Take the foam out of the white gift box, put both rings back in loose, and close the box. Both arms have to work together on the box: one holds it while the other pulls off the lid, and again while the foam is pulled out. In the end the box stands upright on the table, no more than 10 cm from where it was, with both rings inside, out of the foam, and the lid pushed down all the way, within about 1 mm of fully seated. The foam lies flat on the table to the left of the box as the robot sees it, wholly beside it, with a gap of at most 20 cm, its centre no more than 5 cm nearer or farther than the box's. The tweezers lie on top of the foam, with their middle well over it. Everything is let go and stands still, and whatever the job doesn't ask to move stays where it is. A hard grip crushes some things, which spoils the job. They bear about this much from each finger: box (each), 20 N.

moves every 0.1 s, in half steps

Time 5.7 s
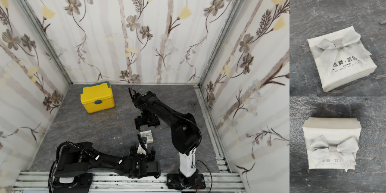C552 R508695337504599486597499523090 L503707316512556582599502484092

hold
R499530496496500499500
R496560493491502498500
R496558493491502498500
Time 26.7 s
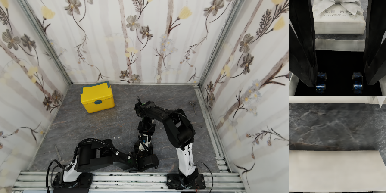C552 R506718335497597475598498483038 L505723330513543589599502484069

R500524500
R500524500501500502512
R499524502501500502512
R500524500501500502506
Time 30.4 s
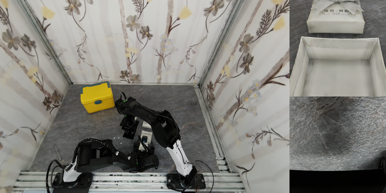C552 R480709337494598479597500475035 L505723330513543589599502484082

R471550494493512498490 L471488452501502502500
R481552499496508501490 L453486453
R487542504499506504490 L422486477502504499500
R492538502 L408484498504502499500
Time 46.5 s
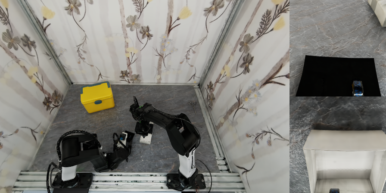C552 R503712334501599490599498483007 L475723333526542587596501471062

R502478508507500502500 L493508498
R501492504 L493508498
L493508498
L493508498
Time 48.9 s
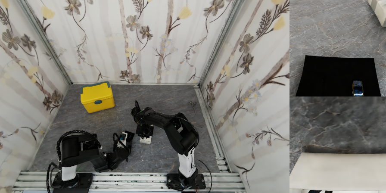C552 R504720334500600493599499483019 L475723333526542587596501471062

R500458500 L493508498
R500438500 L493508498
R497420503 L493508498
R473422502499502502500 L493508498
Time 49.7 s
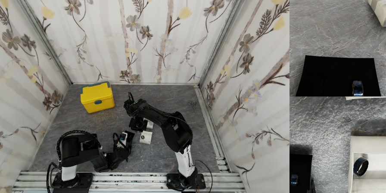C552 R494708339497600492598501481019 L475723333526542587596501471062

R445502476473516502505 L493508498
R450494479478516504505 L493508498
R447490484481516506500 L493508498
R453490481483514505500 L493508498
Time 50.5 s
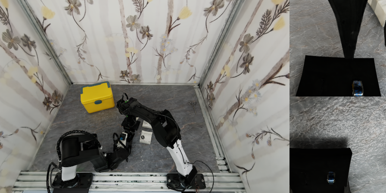C552 R482712338495598479596499471023 L475723333526542587596501471062

R481504485492502502500 L493508498
R478502488495502504500 L493508498
R478502490495502504500 L493508498
R479500492 L493508498
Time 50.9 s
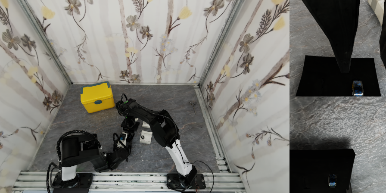C552 R481713337496597478596497471023 L475723333526542587596501471062

R481496493 L493508498
R482492495497502505500 L493508498
R482490495497502505500 L493508498
R484490494497502505500 L493508498
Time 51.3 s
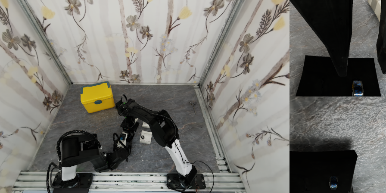C552 R480714337496597478595497470023 L475723333526542587596501471062

R484492494 L493508498
R488492493 L493508498
R494496493 L493508498
R499498496 L493508498
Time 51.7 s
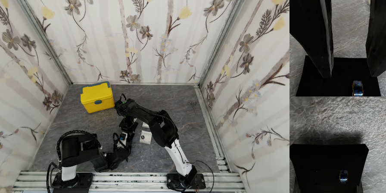C552 R478713336493597477595500470023 L475723333526542587596501471062

R503500497 L493508498
R503500497 L493508498
L493508498
L493508498
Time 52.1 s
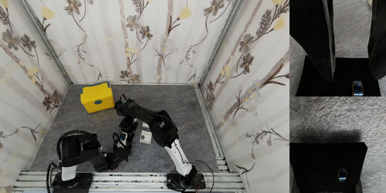C552 R478713336494597476595499470023 L475723333526542587596501471062

L493508498
L493508498
R504512499 L493508498
R507526496 L493508498
R509536495 L493508498
R509542495 L493508498
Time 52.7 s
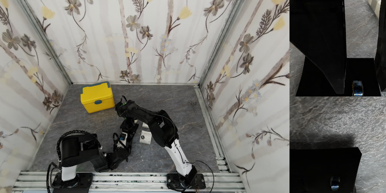C552 R479715335495597475595497470023 L475723333526542587596501471062

R502536501 L493508498
R497534505506500505500 L493508498
R497534505 L493508498
R497534505 L493508498
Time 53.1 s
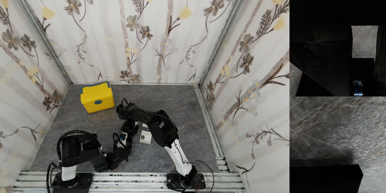C552 R480720334495597476595498470023 L475723333526542587596501471062

R497526505 L493508498
R497520505 L493508498
R497520505 L493508498
R497520505 L493508498
R497520505502500501495 L493508498
R497518505502500501495 L493508498
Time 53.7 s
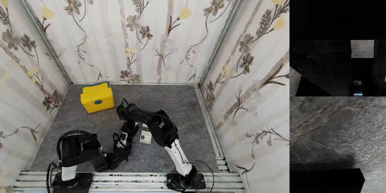C552 R480721334494597476595498469021 L475723333526542587596502471062

R499518502502500499490 L493508498
R501518502500500500490 L493508498
R501518502500500500492 L493508498
R502518501502500499494 L493508498
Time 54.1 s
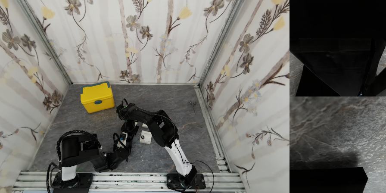C552 R479721334493597476595499469008 L475723333526542587596502471062

R503518503502500499495 L493508498
R502518501502500499495 L493508498
R502518501501500498495 L493508498
R502518501501500498495 L493508498
R503500503501500498505 L493508498
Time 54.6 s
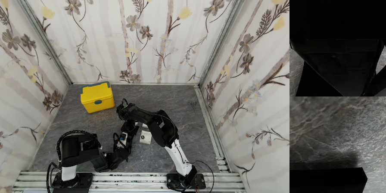C552 R479721334493597476595499469007 L475723333526542587596502471062

R503482503 L493508498
R502466506 L493508498
R502448506 L493508498
R504428507506500498500 L493508498
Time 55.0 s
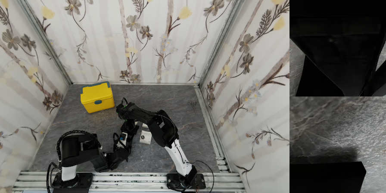C552 R479719334494597475595498469007 L475723333526542587596502471062

R508416506510500497500 L493508498
R533414505518496497500 L493508498
R555410503524492495500 L493508498
R583422499526488495500 L493508498
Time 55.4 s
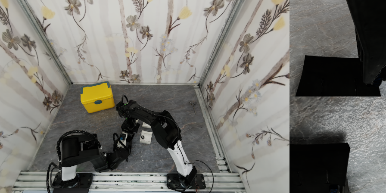C552 R483712334495598481596499470007 L475723333526542587596501471062

R598442500522484496500 L493508498
R585464504517484495500 L493508498
R575474515516484497500 L493508498
R565476516516484499500 L493508498
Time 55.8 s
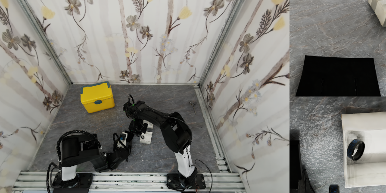C552 R494709333499599484597497475007 L475723333526542587596501471062

R562474513517484501500 L493508498
R554470513517486501500 L493508498
R542474515516488504500 L493508498
R533480513513490502500 L493508498
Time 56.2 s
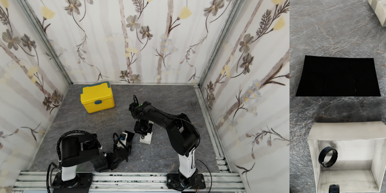C552 R502709333500599488598497480007 L475723333526542587596501471062

R531486512511492501500 L493508498
R526484511511494501500 L493508498
R524484510511494503500 L493508498
R524482510511496503500 L493508498
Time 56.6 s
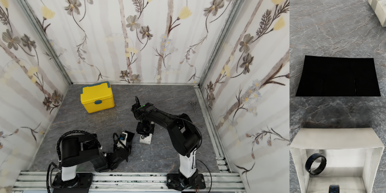C552 R505711333501599488598497482007 L475723333526542587596501471062

R524480512511496503500 L493508498
R520478513511496501500 L493508498
R514476513509496502500 L493508498
R511474509509498502500 L493508498
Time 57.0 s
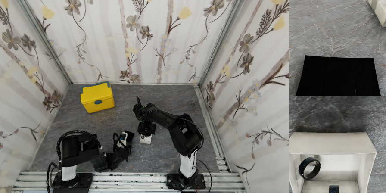C552 R507712333500599489598498483007 L475723333526542587596501471062

R511474509509498502500 L493508498
R510474507509498502500 L493508498
R510474507509498502500 L495508497
R510478505506498500500 L493508498
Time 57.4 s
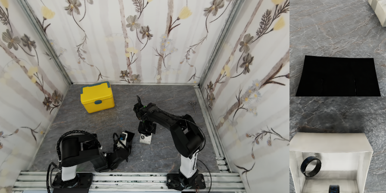C552 R507710334499600492599500483007 L475723333526542587596501471062

R507486504 L493508498
R506496498 L493508498
R503500497 L493508498
L493508498
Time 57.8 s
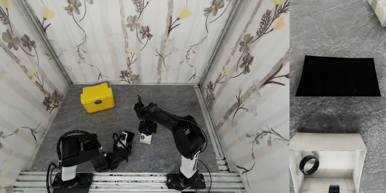C552 R508709334500600493599499484007 L475723333526542587596501471062

L493508498
L493508498
L493508498
L493508498
L493508498
L493508498
L493508498
L493508498
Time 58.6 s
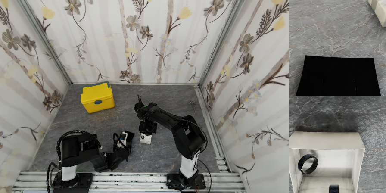C552 R508709334500600492599499484007 L475723333526542587596501471062

R498518499501500502507 L498504499497500503521
R497536497 L500498500497500503521
R499548496 L496500501499498502513
R500554494 L487500504
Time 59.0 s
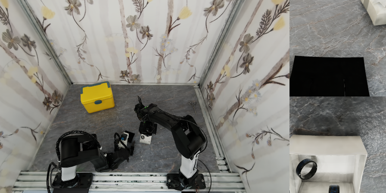C552 R508711334500600493599499484007 L478723332528543586595501469082

R499552496 L480490487
R498552499 L475480472
R498542499 L468464461493494506500
R499530498 L469446459492494507500
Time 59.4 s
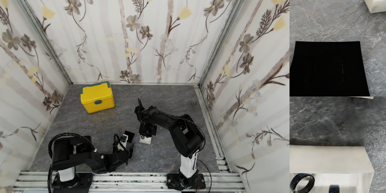C552 R508716334499600494599500484007 L476722327529549582594502466082

R501522496 L463422473483490507500
R502520493 L454408484478488509500
R504520491498502499514 L434422501481488508500
R504520491497502497512 L412444511488490510500
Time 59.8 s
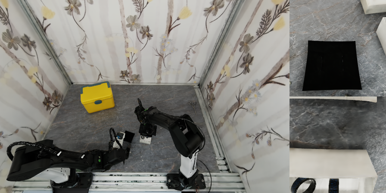C552 R508717335499600494599500484012 L473711322529559575594498466082

R502516493497502497506 L399472517493490512500
R499494496 L399476519497494511500
R499474498 L410466520502498508500
R498462499 L419460524506500505500
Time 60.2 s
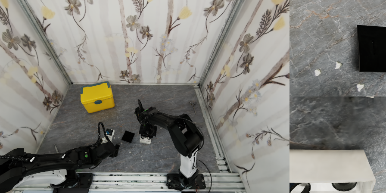C552 R509718334500600492599498483019 L455710323522569569596499471082

R498446501 L421458523507502504500
R496438501 L419462524506502507500
R498434499 L421464523506504507500
R501440516 L421464523507506508500
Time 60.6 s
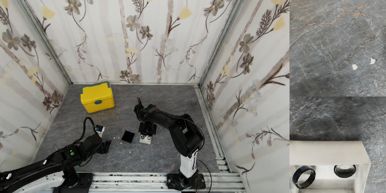C552 R508713334501600491599498483019 L441706325520573566596497473082

R504446534 L421466521507508508500
R507454546 L425464522507510508500
R514472563500498500512 L456468519510512507500
R519490572495498497512 L489466518517514508500
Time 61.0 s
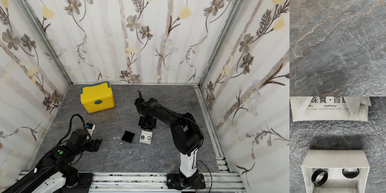C552 R508707343498600494598500481027 L429707325518578560597497475082

R517496558495496497506 L509460522523514506500
R514496554494494500534 L507454531526506503500
R512492547494494500534 L501450537528502502500
R508492550494494500518 L499450540530500502500
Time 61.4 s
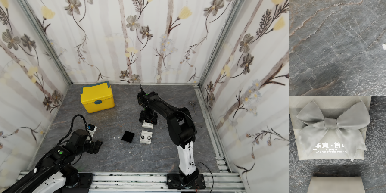C552 R509708352499600492598499481064 L430708324521579557595497470082

R509494537494496500500 L501450537527498500500
R510494526494496500525 L499458534525496499500
R508494519494496500525 L500470527516496499500
R506494519496496501513 L499484517510496499500
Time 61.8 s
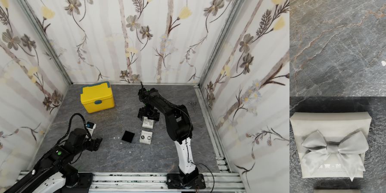C552 R510709359500600491598499482089 L430702328521573566595501469082

R505496517 L498492509
R505496515
R505496517
R503496518
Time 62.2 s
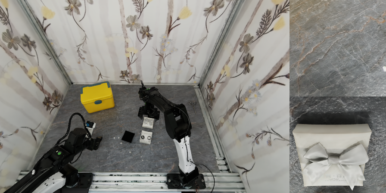C552 R510709362500600491598499482089 L430701329520571567595502470082

R505494515 L501504498
R505494509 L501504498
R503492503 L501504498
R502492501 L499504498
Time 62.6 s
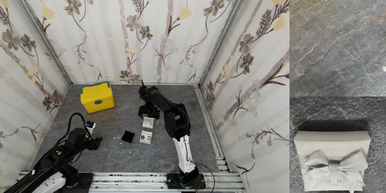C552 R511710363500600491598499482089 L430701329520571567595502470082

R502492501
R502492501
R502494501
R502494501
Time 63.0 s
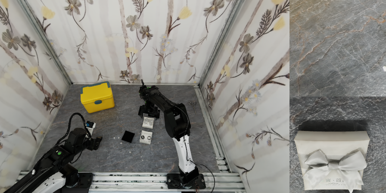C552 R511709363500600491599499483089 L430701329520571567595501470082

hold
hold
hold
hold
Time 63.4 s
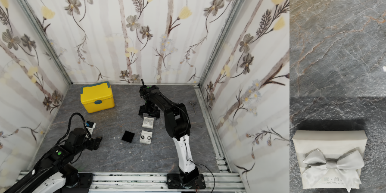C552 R511709363500599490599499483089 L430701329520571567595501470082

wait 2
R496524499488500503500
R493548498480500504500
R493564496474500503500
R495566491474500503500
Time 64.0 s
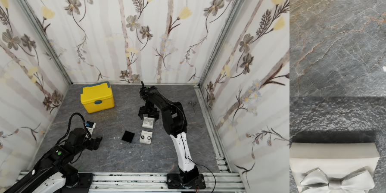C552 R510717364499598481599498483089 L430701329520571567595501470082

R495550491484500503500
R496536493493500504500
R496526495
R497528497
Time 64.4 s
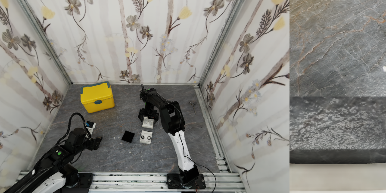C552 R510722363497597476599499483089 L430701329520571567595501470082

R501524496
R501518498
R501514496498500501495
R503512495498500499495
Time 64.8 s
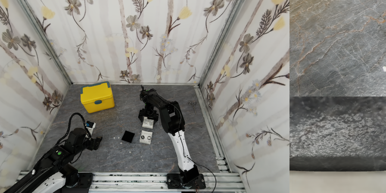C552 R510723364497597476599499483088 L430701329520571567595501470082

R502512493498500499495
R502510493498500499495
R503508495500500500495
R501506496500500500495
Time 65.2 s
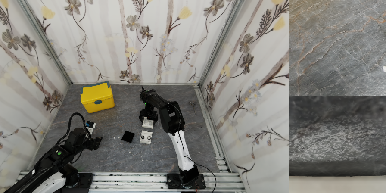C552 R510724363497597476599499483080 L430701329520571567595501470082

R499502498500500500495
R499500498500500500495
R502500499499500498495
R502500499499500498495
